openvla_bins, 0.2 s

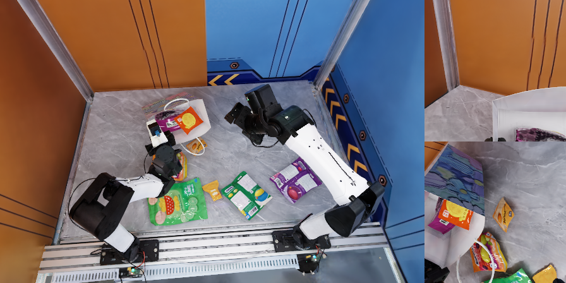R 84 -55 810, -40 -2 92, 76 55 35, 84. L -218 -50 889, -49 -77 41, 87 -42 24, 3. Camera 954, -1 -51 -86

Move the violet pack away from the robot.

146 134 127 129 130 110 233 128 128 128 128 128 128 0
